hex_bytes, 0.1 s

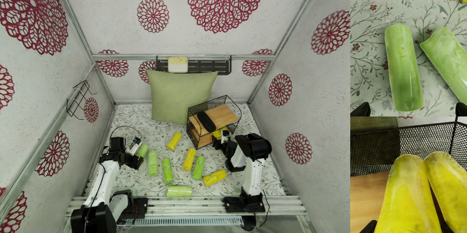R 293 862 521, -22 24 94, 98 6 21, 66. L -228 801 342, 24 88 41, 87 -1 -49, 92. Camera 898, 0 78 63, 100 0 0

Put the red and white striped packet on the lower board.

8067FE7F18027F37FD4A380080080080080080001D
